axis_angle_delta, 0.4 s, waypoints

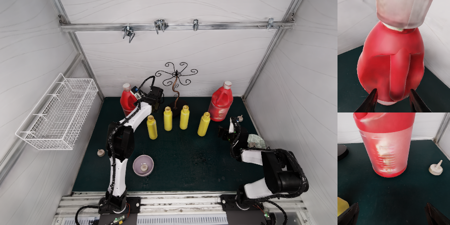R 389 -311 99, 91 -3 -40, -6 -100 -4, 94. L 523 245 210, 61 66 -44, 76 -64 10, 46. Camera -134 61 880, 64 -1 -76, -2 -100 0

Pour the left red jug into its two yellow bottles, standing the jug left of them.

left position: 1.8 1.0 -1.3; rotation: -0.66 -0.52 -0.55 1.6; gripper: 4.6
